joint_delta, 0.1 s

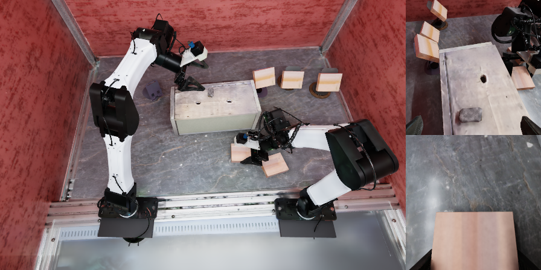R joints 22 91 32 -12 -39 -60, 212 -109 15, 1 67 -75, 100 -1 -1, 72. L joints -14 124 120 -72 59 74, 401 49 233, -10 -86 -50, -99 11 0, 95. Camera -138 35 845, 46 2 -89, 1 -100 -1

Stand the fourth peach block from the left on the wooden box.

R504445525419499507460 L500500500500500500501
